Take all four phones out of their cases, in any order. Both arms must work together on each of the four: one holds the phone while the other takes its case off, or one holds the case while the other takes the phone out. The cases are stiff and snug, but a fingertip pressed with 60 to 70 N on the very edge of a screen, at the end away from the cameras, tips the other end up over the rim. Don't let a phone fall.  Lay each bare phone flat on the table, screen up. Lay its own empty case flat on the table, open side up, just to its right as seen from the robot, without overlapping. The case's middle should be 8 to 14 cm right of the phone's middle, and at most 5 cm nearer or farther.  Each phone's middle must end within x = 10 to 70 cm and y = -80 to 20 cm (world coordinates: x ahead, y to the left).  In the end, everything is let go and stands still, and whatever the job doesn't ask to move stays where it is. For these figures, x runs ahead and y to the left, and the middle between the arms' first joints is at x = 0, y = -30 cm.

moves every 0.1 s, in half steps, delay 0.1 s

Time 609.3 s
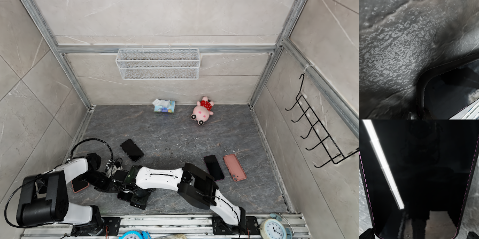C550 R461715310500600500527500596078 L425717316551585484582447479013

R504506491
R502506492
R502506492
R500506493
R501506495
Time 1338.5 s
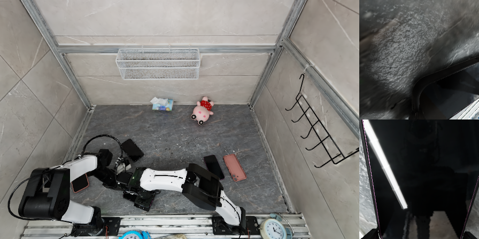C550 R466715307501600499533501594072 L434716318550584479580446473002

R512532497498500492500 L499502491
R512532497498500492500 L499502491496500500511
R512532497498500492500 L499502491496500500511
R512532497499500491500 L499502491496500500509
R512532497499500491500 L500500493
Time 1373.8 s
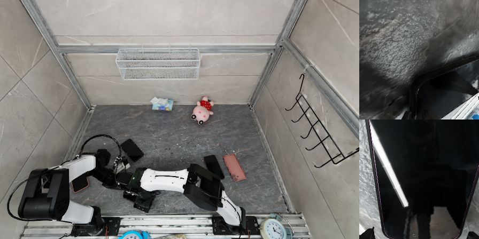C550 R466714307500600500533500594079 L434715319554582480578443476012

L498504501
hold
hold
hold
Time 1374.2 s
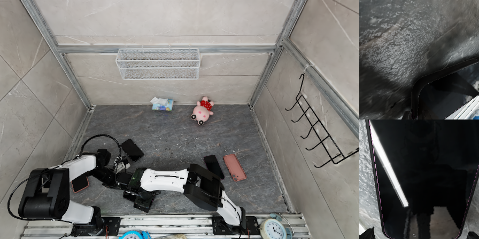C550 R466714307500600500533500594079 L434715319554582480579443476012

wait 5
R501500502500500500508
R501502502500500500508
R501504502500500500505
R501506502
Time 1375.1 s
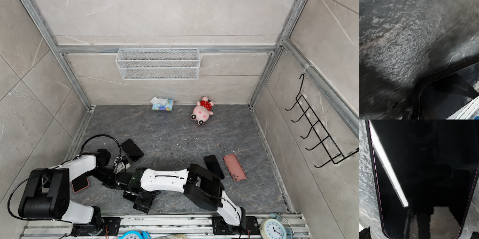C550 R466714307500600500533500594086 L434715319553582481579443475012

R503508501
R504510500
R504516500
R504522500
R507520500
R509520499
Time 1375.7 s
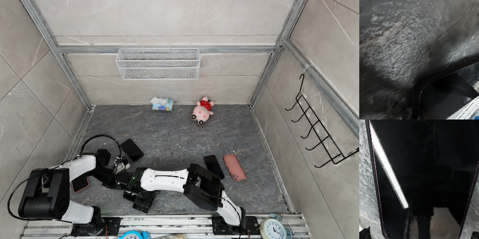C550 R465714307499600500533500594086 L434715319553582480579443476012

R511520498
R511518498
R512520497
R512520497
R511516498
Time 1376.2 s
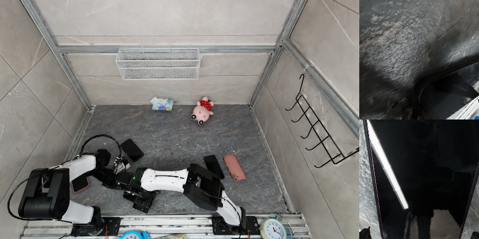C550 R465715307499600500533500594086 L434715319553582480579443476012

R506512499
R502508499
R503508498
R503508498
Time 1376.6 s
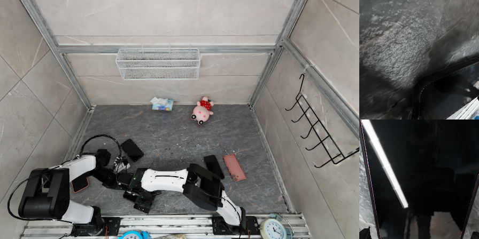C550 R466716307500600500533500594086 L434715319553582480579443476012

R503508498
R502506499
R502504499
hold
hold
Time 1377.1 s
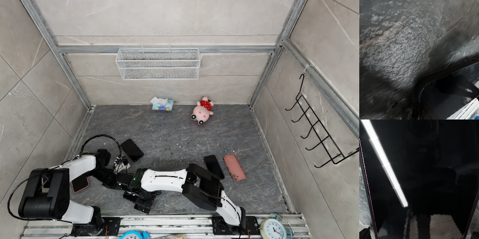C550 R466717307501600500533500594086 L434715319553582480579443476012

hold
R500500500500500500486
R500500500500500500486
R500500500500500500492
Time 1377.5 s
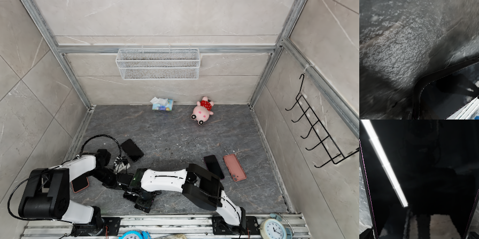C550 R466717307501600500533500594074 L434715319553582480579443476012

hold
hold
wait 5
R500500500500500500511
R500500500500500500511
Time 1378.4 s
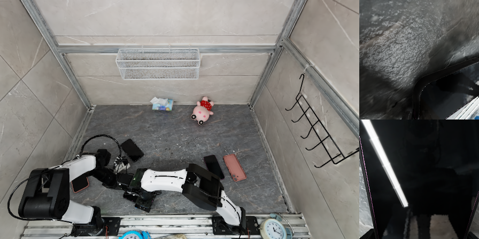C550 R466717307501600500533500594078 L434715319553582480579443476012

R500500500500500500507
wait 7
R500494500
R499488498
R500484500
R496482500
R496482500
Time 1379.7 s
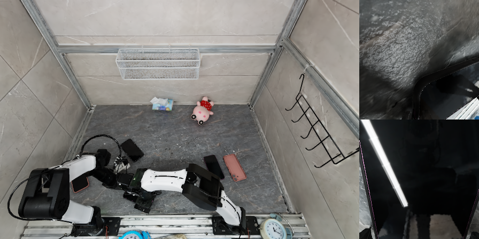C550 R467717307501600500533500594084 L434715319553582480579443476012

R494482501
R492482502
R491482501
R491482501
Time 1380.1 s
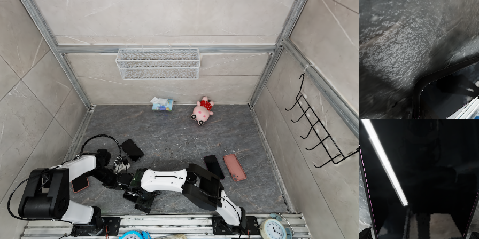C550 R467716307502600499533500594084 L434715319553582480579443476012

R492484502
R496488500
R499492498
R500494500
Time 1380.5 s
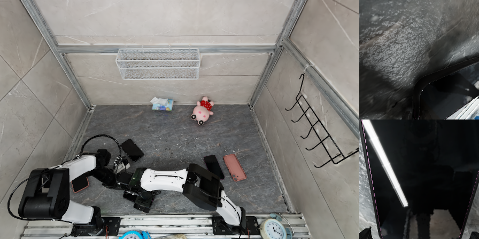C550 R466715307501600500533500594084 L434715319553582480579443476012

R500494500
R499494498
R498494501
R497494499
R498494501
R500494500
R499494498
R500496500
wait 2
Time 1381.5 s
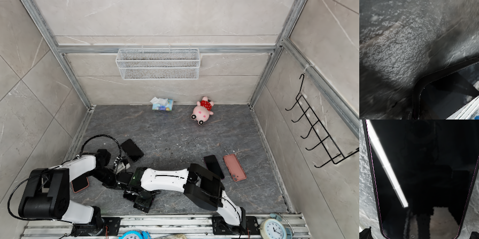C550 R466714307500600500533500594084 L434715319553582480579443476012

hold
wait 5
R500502500499500498487
R500502500499500498487
R500504500499500498492
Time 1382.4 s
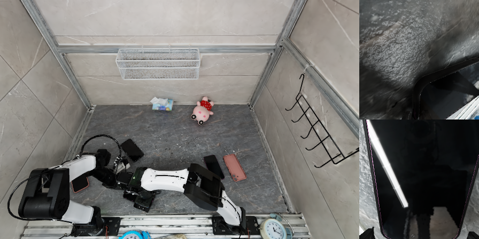C550 R466714307500600500533500594076 L434715319553582480579443476012

R500502500
hold
hold
hold
hold
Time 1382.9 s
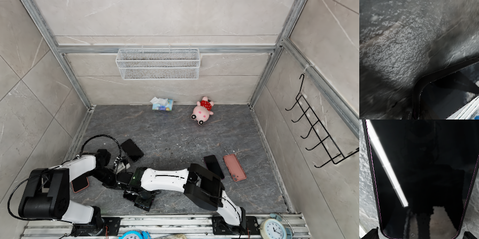C550 R466714307501600500533500594072 L434715319553582480579443476012

hold
hold
R500504500
R500506500
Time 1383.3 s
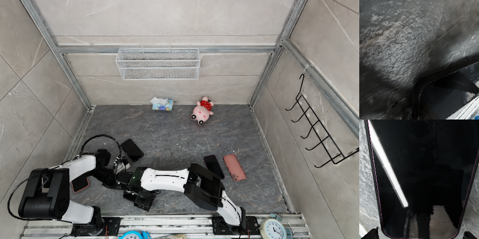C550 R466714307500600500533500594072 L434715319553582480579443476012

R502506499
R502506499
R500506500
R500506500
R500504500
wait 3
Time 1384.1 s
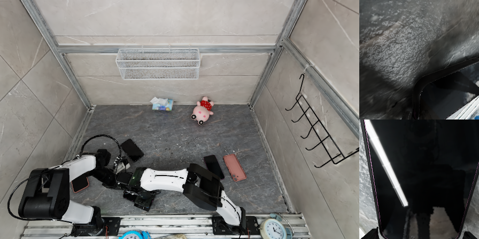C550 R466714307501600500533500594072 L434715319553582480579443476012

R500502500
R500506500
R500508500
R502512499
R506518499
R510522497498500497500
R514526496499500494500
R516526495498500492500
R518530494497500490500
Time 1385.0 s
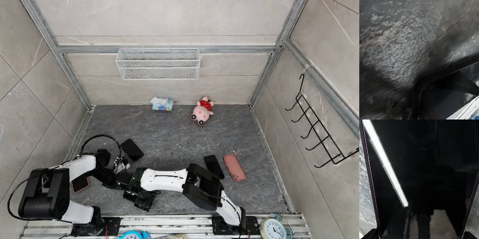C550 R466715307501600499533500594072 L434715319553582480579443476012

R520534495497500490500
R520534495497500490500
R520534495497500490500
R520534495498500489500
R519534493498500489500
R519532493498500489500
R519532493497500490500
R519532493497500490500
R519532493497500490500
R520532495498500489500 L505502497498504501500
R520532495498500489500 L511506491497506502500
R519532493498500489500 L510508489494506501500
R519532493497500490500 L504510491492502502500
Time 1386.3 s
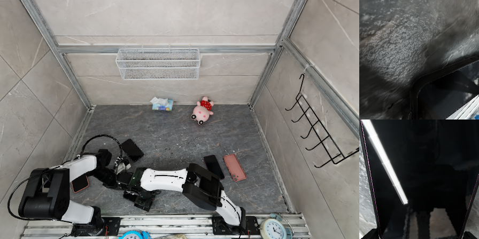C550 R466715307501600499533501594072 L435715318553582479578443474012

R519532493497500490500 L501512490489500502500
R519532493498500489500 L501514486489500502500
R520534495498500489500 L501516478488502503500
R519532493498500489500 L503518470485502502500
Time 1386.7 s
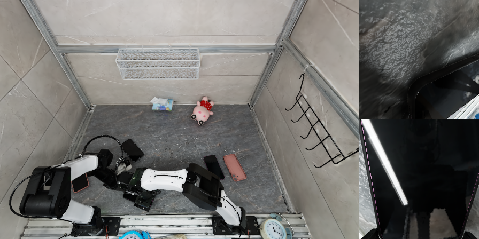C550 R466715307501600499533501594072 L435716318552582477578443474012

R519532493498500489500 L501518474488502503500
R519532493498500489500 L501518478489502502500
R519532493498500489500 L501526481493504504500
R519532493498500489500 L500532484494504506500
R519534493498500489500 L499536487497506506500
R519534493498500489500 L498542489500506507500
R519532493498500489500 L497546490501506509500
R519532493498500489500 L496552493502508511500
R519532493498500489500 L496552498503508510500
R519532493498500489500 L496550500503508510500
R519532493498500489500 L497548502506508510500
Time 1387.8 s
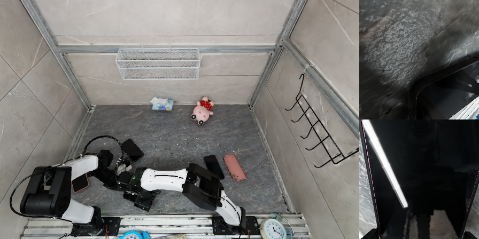C550 R466715307501600499533501594072 L435717318552582477578443474012

R519532493498500489500 L497548502506508510500
R519532493498500489500 L497548502506508510500
R519532493498500489500 L497548502506508510500
R519532493498500489500 L497548502506508510500
R519532493498500489500 L497548502506508510500
R519532493498500489500 L497548502506508510500
R519532493498500489500 L497548502506508510495
R519532493498500489500 L497548502506508510495
R519532493498500489500 L497548502506508510500
R519532493498500489500 L497548502506508510490
R519532493498500489500 L496548500506508510504
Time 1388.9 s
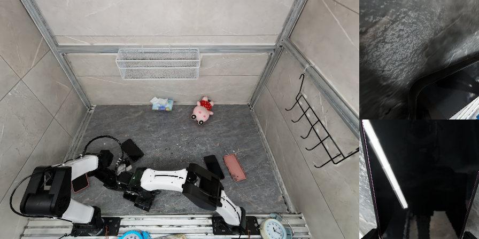C550 R466715307501600499533501594072 L435717318552582477578443474012

R519534493498500489500 L497548502506508510500
R519532493498500489500 L496548500506508510500
R519532493498500489500 L496548500506508510500
R519532493498500489500 L497546502506508510500
R519532493498500489500 L496548500505508509500
R519532493498500489500 L496548500505508509500
R519532493498500489500 L496548500506508510500
R519532493498500489500 L497546502506508510500
R519532493498500489500 L496548500506508510500
R519532493498500489500 L496550500506508510500
R519532493498500489500 L496550500506508510500
R519532493498500489500 L496550500506508510500
R519532493498500489500 L496550500506508510500
R519532493498500489500 L496550500506508510500
R519534493498500489500 L496550500506508510500
R519534493498500489500 L496550500506508510500
R519532493498500489500 L496550500506508510500
R519532493498500489500 L496550500506508510500
R519532493498500489500 L496550500506508510490
